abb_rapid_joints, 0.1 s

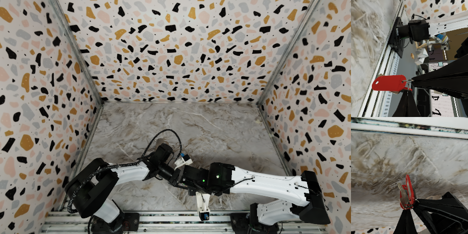R joints 74 82 69 -65 12 -112, 108 -38 150, 25 14 -96, -11 99 12, 2. L joints -43 89 36 6 72 -33, 112 -13 134, -48 -85 -23, -28 -9 95, 2. Camera -121 57 875, 64 -1 -76, 0 -100 2
T_ROB_R: MoveAbsJ [74.4,81.7,68.9,-64.8,11.7,-111.7], vmax, fine, tool0;
T_ROB_R: g_MoveTo 1.6;
T_ROB_L: MoveAbsJ [-43.0,88.9,36.1,5.9,71.6,-33.4], vmax, fine, tool0;
T_ROB_L: g_MoveTo 1.7;

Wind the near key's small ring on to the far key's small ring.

T_ROB_R: MoveAbsJ [74.4,82.2,69.1,-65.4,11.2,-111.5], vmax, fine, tool0;
T_ROB_R: g_MoveTo 0.0;
T_ROB_L: MoveAbsJ [-42.6,88.6,35.9,6.1,71.4,-33.2], vmax, fine, tool0;
T_ROB_L: g_MoveTo 0.0;
